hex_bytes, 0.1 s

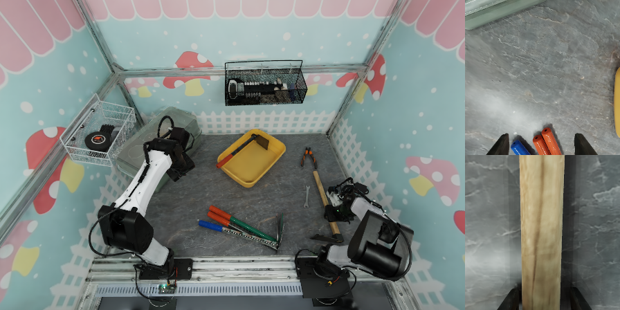R 446 867 331, -1 98 21, 100 1 1, 39. L -211 679 446, -5 96 26, 75 -13 65, 53. Camera 882, 0 78 62, 100 0 0

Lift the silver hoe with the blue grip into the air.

8147F779C8037FD7F9948800800800800800800700
